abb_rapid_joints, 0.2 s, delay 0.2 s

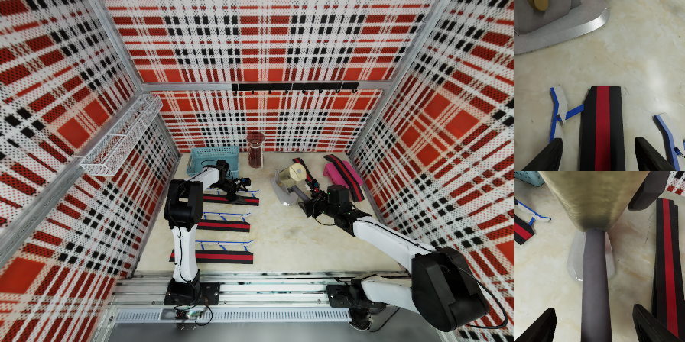R joints 16 78 37 0 -13 -12, 349 -166 111, 65 42 -63, 55 -84 0, 71. L joints -8 127 92 -50 45 84, 411 129 46, -4 -70 -71, -100 5 1, 66. Camera -43 58 798, 64 1 -77, 1 -100 0
T_ROB_R: MoveAbsJ [15.7,78.0,37.2,0.4,-13.5,-12.3], vmax, fine, tool0;
T_ROB_R: g_MoveTo 70.7;
T_ROB_L: MoveAbsJ [-8.0,127.4,91.7,-49.9,44.8,83.5], vmax, fine, tool0;
T_ROB_L: g_MoveTo 65.6;

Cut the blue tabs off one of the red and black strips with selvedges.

T_ROB_R: MoveAbsJ [15.7,78.0,36.0,1.4,-13.0,-11.6], vmax, fine, tool0;
T_ROB_R: g_MoveTo 69.8;
T_ROB_L: g_MoveTo 65.2;
